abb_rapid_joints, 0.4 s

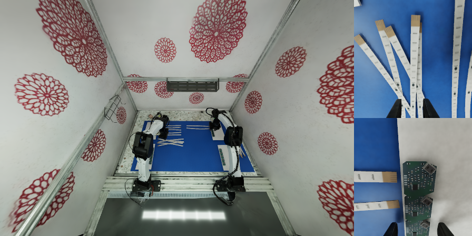R joints 3 145 128 -76 0 5, 483 -284 23, 0 -1 -100, -4 -100 1, 41. L joints -15 116 91 -65 4 -94, 365 195 65, -1 -6 -100, 98 -20 0, 23. Camera -94 83 881, 65 0 -76, 0 -100 0
T_ROB_R: MoveAbsJ [2.6,144.5,128.3,-75.6,-0.1,4.7], vmax, fine, tool0;
T_ROB_R: g_MoveTo 40.9;
T_ROB_L: MoveAbsJ [-14.8,116.3,90.6,-65.2,3.8,-93.9], vmax, fine, tool0;
T_ROB_L: g_MoveTo 22.9;

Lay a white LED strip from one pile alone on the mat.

T_ROB_R: MoveAbsJ [1.5,139.3,127.1,-77.1,0.0,3.5], vmax, fine, tool0;
T_ROB_R: g_MoveTo 22.8;
T_ROB_L: MoveAbsJ [-13.7,119.3,85.3,-56.4,0.1,-91.6], vmax, fine, tool0;
T_ROB_L: g_MoveTo 23.2;
